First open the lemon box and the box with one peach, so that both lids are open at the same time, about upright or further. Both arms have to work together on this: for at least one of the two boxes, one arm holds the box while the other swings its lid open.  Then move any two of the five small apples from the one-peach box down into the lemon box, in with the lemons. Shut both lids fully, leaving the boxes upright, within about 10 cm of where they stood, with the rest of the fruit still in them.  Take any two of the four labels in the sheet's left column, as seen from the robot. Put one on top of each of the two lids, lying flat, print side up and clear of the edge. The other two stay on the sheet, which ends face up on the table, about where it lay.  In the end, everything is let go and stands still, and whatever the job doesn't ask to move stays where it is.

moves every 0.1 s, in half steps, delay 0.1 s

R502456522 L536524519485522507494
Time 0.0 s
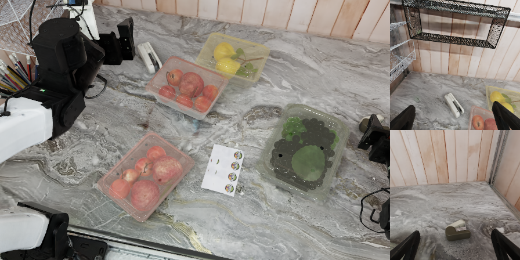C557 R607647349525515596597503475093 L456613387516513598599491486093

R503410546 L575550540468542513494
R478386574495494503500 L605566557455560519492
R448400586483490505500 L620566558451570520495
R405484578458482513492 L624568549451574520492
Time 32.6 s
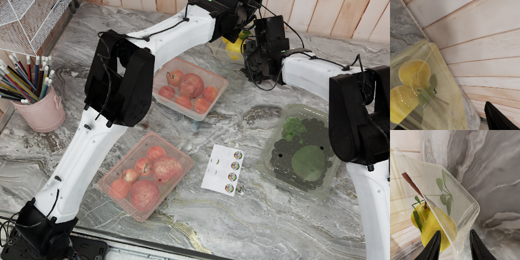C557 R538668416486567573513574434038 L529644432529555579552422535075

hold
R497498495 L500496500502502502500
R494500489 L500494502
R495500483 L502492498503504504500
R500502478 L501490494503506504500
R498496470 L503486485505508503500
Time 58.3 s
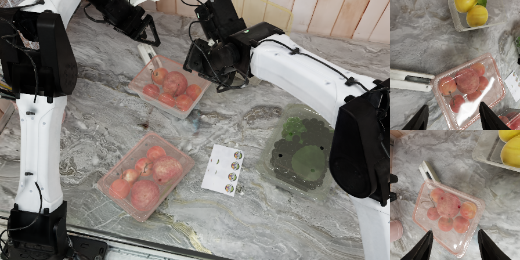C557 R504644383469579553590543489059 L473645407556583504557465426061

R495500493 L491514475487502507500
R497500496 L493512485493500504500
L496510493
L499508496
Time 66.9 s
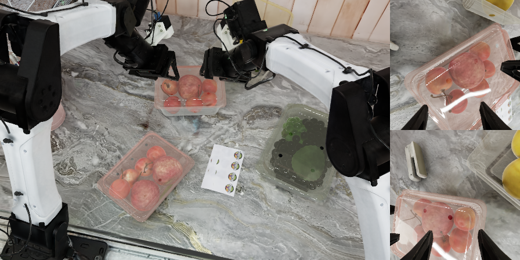C557 R512656391459581542591537519059 L482658389547587514582462457062

R472494471490488512500 L509500533513502495500
R472494471490488512500 L508500531513502495500
R474494473490488512500 L508500531513502495500
R474494473490488512500 L510500529511502496500
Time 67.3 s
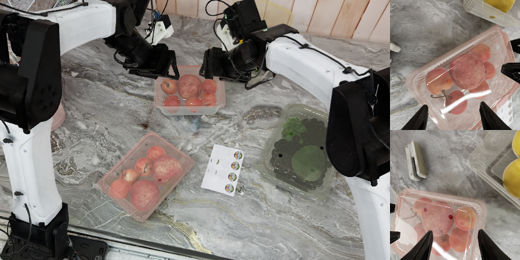C557 R512656391458581542591537519059 L482658390547587515582463457062

R474494473490488512500 L509502525509502496500
R474494473490488512500 L509502523509502496500
R474494473490488512500 L509502523509502496500
R474494473490488512500 L508502521507502496500
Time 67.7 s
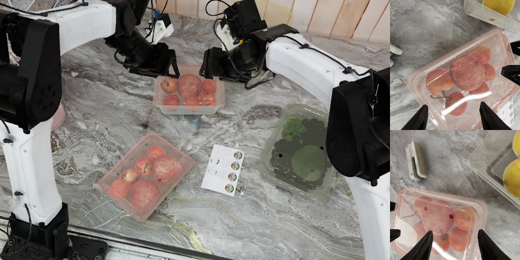C557 R512656391458581542591537519059 L482658390547587516582463457062

R474494473490488512500 L508502521507502496500
R474494473490488512500 L508502519507502495500
R474494473490488512500 L508502519507502495500
R474494473490488512500 L508502519507502495500
R474494473490488512500 L508502519507502496500
R474494473490488512500 L508504519507502496500
R474494473492488512500 L508502519507502495500
R474494473492488512500 L508502519507502495500
R474494473492488512500 L507504517505502495500
R474494473492488510500 L507504517505502495500
R474496473490488510500 L507502517505502495500
R474494473492488512500 L507502517505502495500
R474494473492488512500 L507504517505502495500
R475496474492488512500 L509504516505502495500
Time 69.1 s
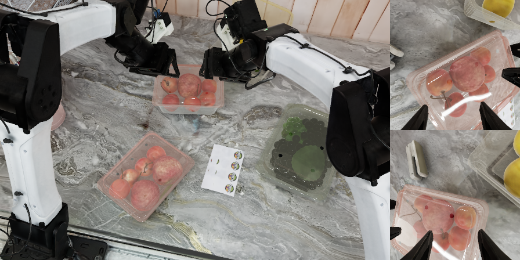C557 R512656391458581541591537519059 L482658391547586517582464456062

R475496474492490512500 L507504515505502497500
R475496474492488512500 L507504513504502497500
R474494473492488512500 L507504513
R475494474492488512500 L507504513
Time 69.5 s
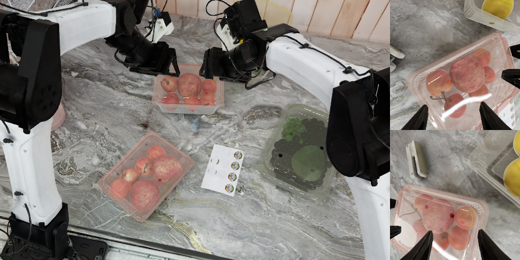C557 R512656391458581541591537519059 L482658392547586518582464456062

R475494474492488512500 L507504513
R477492476492488512500 L506502511
R479488476494488511500 L506500511507502496500
R479484476498488511500 L506498511509502496500
R478480474502490510500 L506494509513502495500
R480478471504490509500 L507488505515502495500
R478474472510490508500 L507484503517502495500
R478472472512490508500 L506480501520502496500
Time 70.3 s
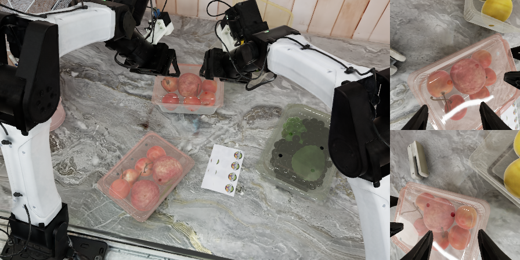C557 R512656390457580543590538521059 L483658392548585522582465455062

R478468472515490505500 L504476499522502496500
R478464474519492504500 L504472497524502497500
R479460478525492503500 L504468499528502496500
R480456484529494502500 L507464503532502498500
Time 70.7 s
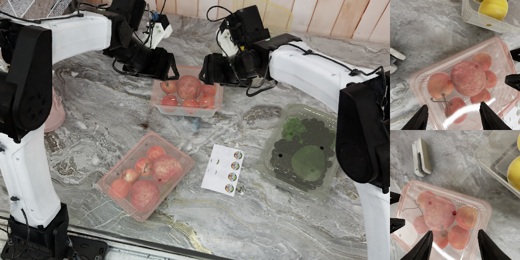C557 R511656387456577546590537525059 L482658390549583527581467452062

R481452487533494502500 L507460507536502497500
R482448489535496503500 L508456509538502496500
R484448489537496503500 L508454509540502494500
R484446489537496503500 L508452509540502494500
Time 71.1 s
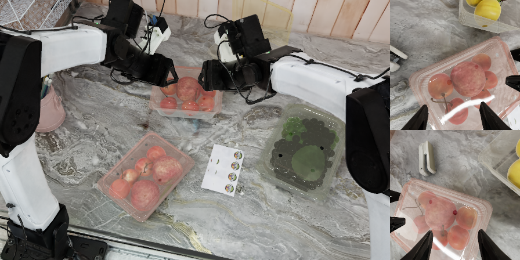C557 R511654385457573552590532529059 L482657388550579535581472449062

R484444489539496502500 L508452509542502494500
R484444489542496504500 L508450511544502495500
R483444487542496504500 L510450508546502495500
R483444487542496504500 L509450506546504495500
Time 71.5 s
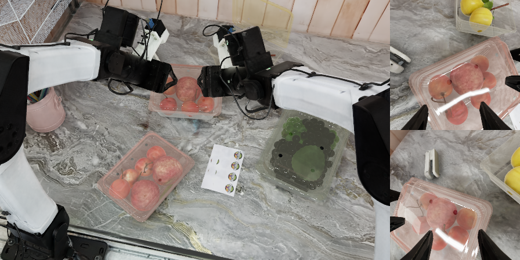C557 R511652382457566562590526534059 L482655385550573546581478446062

R483444485542496504500 L507448507546504495500
R485442485544498504500 L509448506548504495500
R484442483542496504500 L509446506548502495500
R484444483542496504500 L509448506546502495500
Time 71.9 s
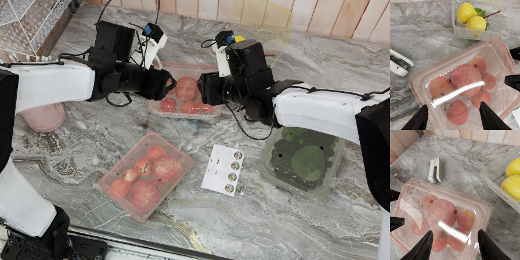C557 R510651380458557571590519538059 L481653383551565556581485443062

R484444483540496504500 L510448508544502493500
R484444483538496505500 L509448506544504493500
R484446483533496504500 L509450506540504494500
R484448481531496504500 L509450506538504495500
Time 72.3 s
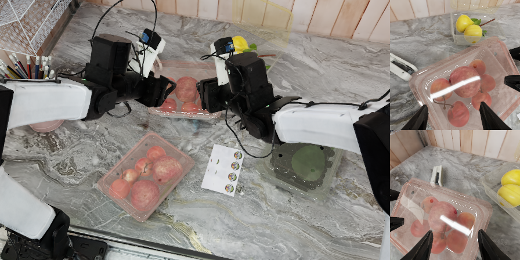C557 R510649378459547578591511540059 L481651381552556564581493441062

R485452485524494506500 L510454508530502496500
R485456485518494507500 L510458510524502497500
R485460487512494508500 L508462511520502496500
R485466485509492506500 L510466508516504497500
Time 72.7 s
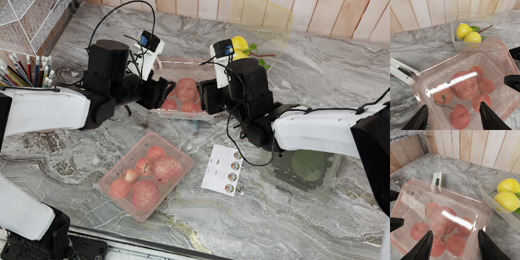C557 R510647377460541582591507541059 L481649381552551569581497441062

R484470483507492507500 L509470506514504497500
R484472481507492507500 L509472506512504498500
R484472481505492507500 L509472504512504498500
R484472481505492505500 L509472504512504498500
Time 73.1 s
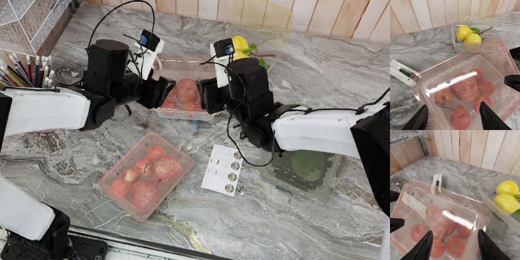C557 R510646378460539583591507541059 L481649381552550569581497441062

R484472481505492505500 L509472504512504498500
R485474485505492505500 L507474505512504498500
R485480485503494505500 L507476505510504498500
R485484485503492504500 L507478503510504498500
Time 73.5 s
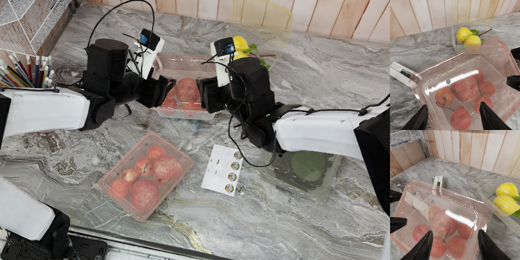C557 R510645377460538583591507541059 L481648382552549570581498441062

R485484485503492504500 L507480503510504498500
R485484485503492504500 L509480502508504498500
R485484485503494505500 L507480503508504498500
R485484485503494505500 L507480503508504498500
R485486485503494505500 L507480503508504498500
R485486485503492504500 L507480503507504496500
R485486485503492504500 L507480503507504496500
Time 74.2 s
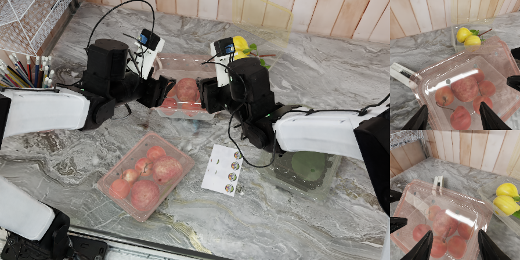C557 R510645377460538583591507541059 L481648382552549570580499441062

R485484485501492504500 L507480503507504496500
R485486487501494504500 L507480503507504496500
R487486486501492504500 L505478503507504496500
R489488486501494504500 L505476503507504496500
R491488485501494504500 L501476504507504496500
R495488485501494504500 L499476504507504496500
R499488484501492504500 L495478503507504496500
R503488485501492504500 L491482504507504496500
R509490486501494504500 L483484505505502497500
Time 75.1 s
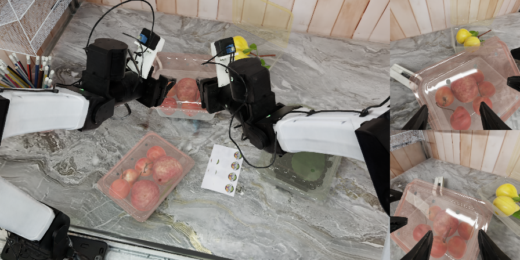C557 R510644377459537583591507541059 L481647382553548570580499440062

R516490487501494504500 L475486507
R532490487 L461484510
R549492490 L447484511
R553496498 L451488510504496501500
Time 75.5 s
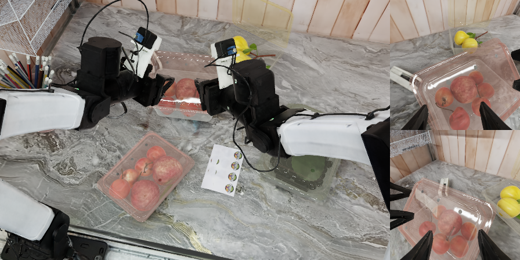C557 R509642374453534581588509547059 L481645381557546568577498436062

R561510508495512495500 L452498514503490504500
R562526516492518489500 L449510518500482508500
R569538519489522488500 L445514523498478509500
R571540520489524486500 L444514525500474510500
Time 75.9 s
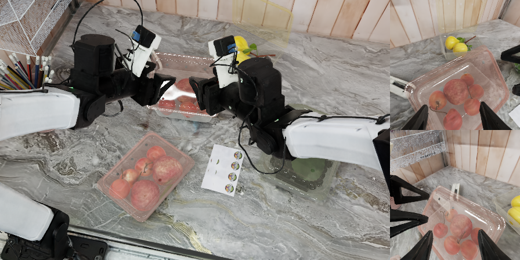C557 R506637371445529578583511555059 L482643379565542564571496430062

R571542520489524486500 L442514526498474511500
R565538520489524488500 L449514522498476511500
R547528511492518489500 L461510518500480508500
R528516507495512493500 L476506513499486506500
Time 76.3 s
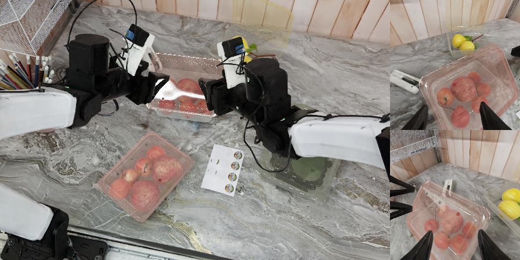C557 R512641373450534580586510550059 L478644381560544567575498434062

R515506503497508496500 L485506507499490504500
R507502503 L491504504499494504500
R503500504 L495502503
L498498500
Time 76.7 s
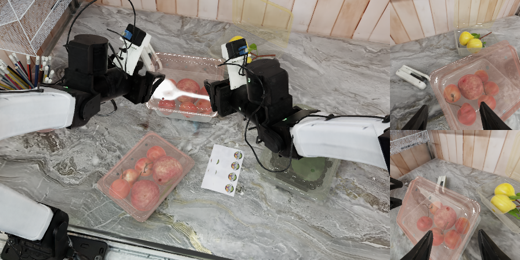C557 R514642373455537581589509546059 L475645382555546570579499438062

L502498500
L502496502
L502496502
L502496502
L502496502
L502496502
L502496502
L502496502
R525500495 L498464502
R551504492 L495430503
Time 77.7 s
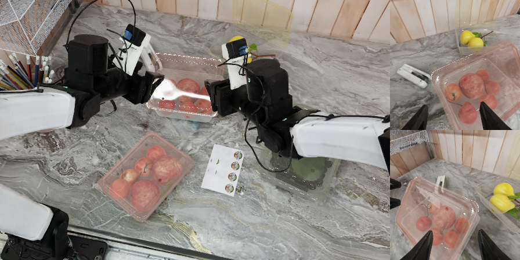C557 R515642374455537581589508545059 L475645382554546570579500439062

R567516499485498509500 L516418507499528504506
R561522508473496518500 L540428506494554509506
R532534526447492533489 L573478500482584520512
R507550533425488545489 L597528487469602529509
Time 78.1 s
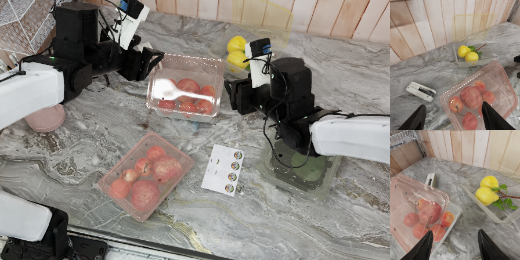C557 R527644376456541580590516541056 L477628387562544565571505430070

R488560543409486555484 L609556472464614532513
R486592533395484558489 L608558458462620532508
R485596497413484542494 L608548446464624532512
R482580469438486525500 L604542438463624530508
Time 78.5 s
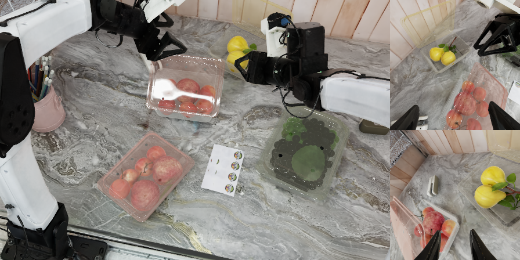C557 R530646390443551565581550532038 L493629395576560525527506404086

R476554454462488512500 L562542424464590522505
R475532466477490509500 L526540415464558515500
R479524478485492505500 L500536416465534511500
R480522484488492502500 L493524432469516506500
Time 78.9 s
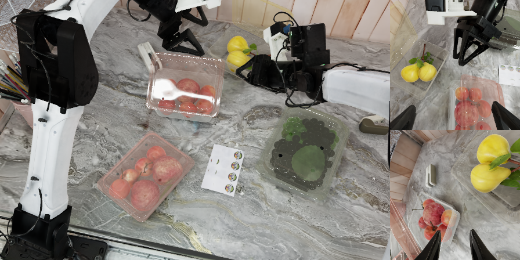C557 R531652387438557554576561523038 L505632393572569491486502401092

R483520487492494502500 L500516457478510502500
R489516494496496501500 L505516473482506500500
R496510499 L506516478484504499500
R502504502 L505516485485502499500
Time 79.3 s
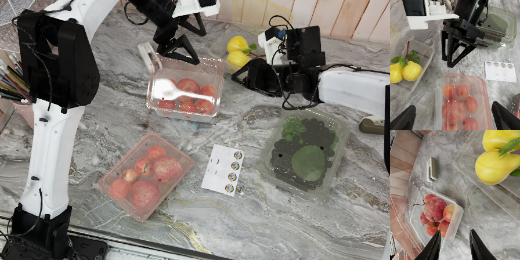C557 R528654385436559549574563523038 L503632388569570484481496402092

R503500504 L504514489490500500500
R503500504 L505506495
R503500504 L504502497
R503500504 L502504498
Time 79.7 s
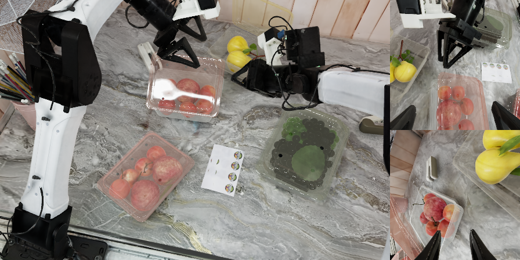C557 R528654385436559549574563523038 L504634387570569480480491402092

L502504500
R503498504
hold
hold
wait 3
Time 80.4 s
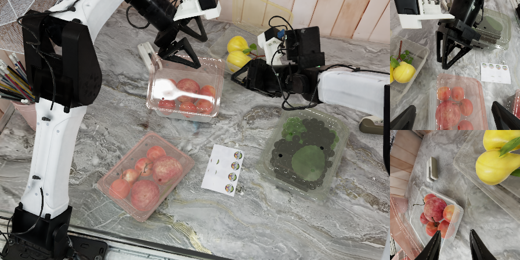C557 R528654385435558549574563523038 L504634386570569480480491402092

hold
hold
hold
R489514506 L499516494495502503500
R478526515 L497532484489502508500
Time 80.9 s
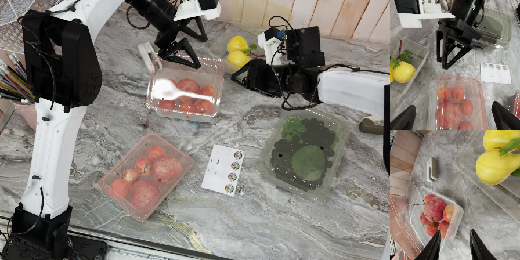C557 R528654385435558550574563523038 L504634387570569480481491402092

R473532520 L496540480486502511500
R468528523 L496540478484502513500
R470514522 L493532483484500513500
R474506524 L491530484483500516500
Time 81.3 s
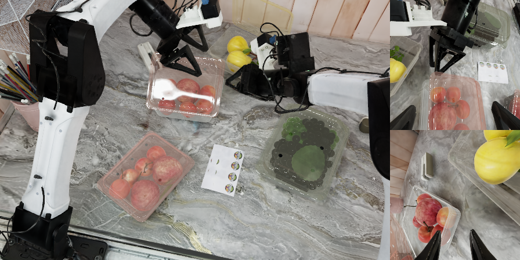C557 R525661387435559548575563523038 L505639384568569474480484403092

R476504525 L489526484483500518500
R478508523 L489522484485500517500
R479514518 L489510488491500514500
R484518513 L490500490496500509500
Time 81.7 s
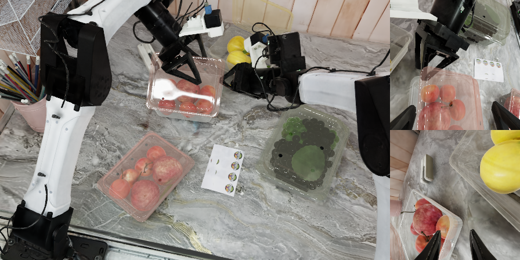C557 R522663390435558549574562524038 L504645382564570468481474405092

R490520510 L491494496499500506500
R493520507 L491492498
R495510507 L491492498
R497508505 L491492498
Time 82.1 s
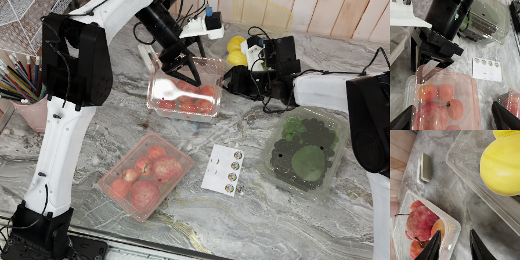C557 R520666391435558549574563524038 L504646382563571467482472406092

R496506503 L494492499
R498506500 L494492499
R498506500 L496496501
R498506500
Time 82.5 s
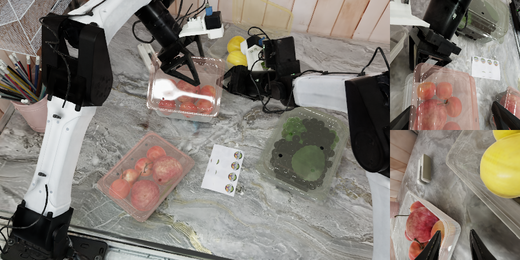C557 R520666392435558550574563524038 L503645381561572467482472406092

R498506500
R498506500
R500504500
hold
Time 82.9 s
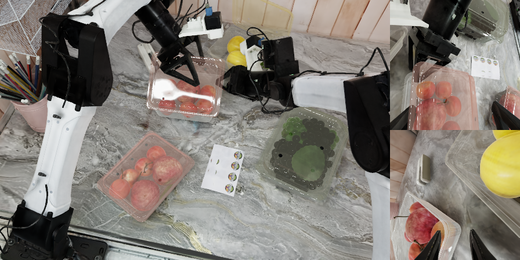C557 R520666392435558550574563523038 L503645381561572467482471406092

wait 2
R500504498 L500496492
R500508498 L498496482
R500508498 L497492476510500498500
R500506498 L497480476522500496500
R502506498 L501462484531500492492
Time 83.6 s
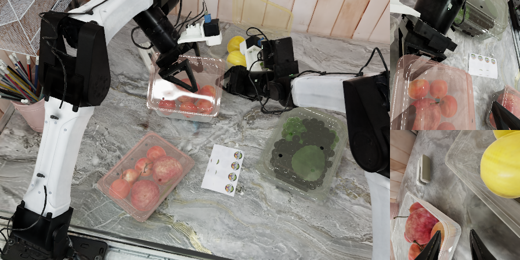C557 R520666392435558550574563523038 L502648378560572465483468407092

R502506498 L506456489535500491492
R502506498 L507464493531500492491
R502506498 L504474491527500495495
R502506498 L504478489525500495493
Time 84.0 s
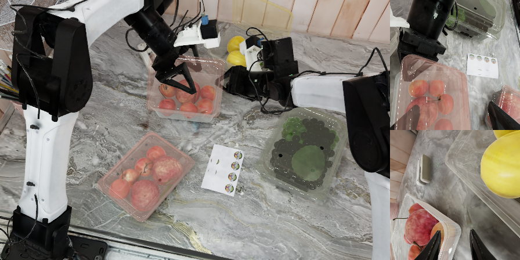C557 R520666392435558550574563523038 L501643375561574473482480404082

R502506498 L504476487525500495495
R502506498 L503474483525500493493
R502506498 L503474483525500493495
R502504498 L503476483525500493493
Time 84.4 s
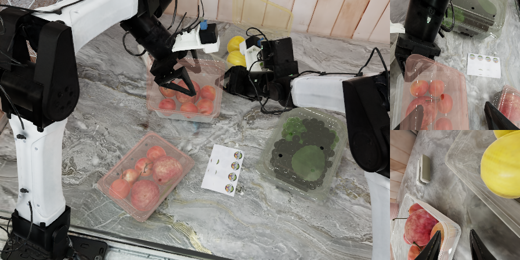C557 R519666392435558550574563523038 L501642371562575480482489402073

R502506498 L503478485525500495495
R502504498 L503478483520500496492
R502504498 L502478481515500495495
R502504498 L500478480511500496493
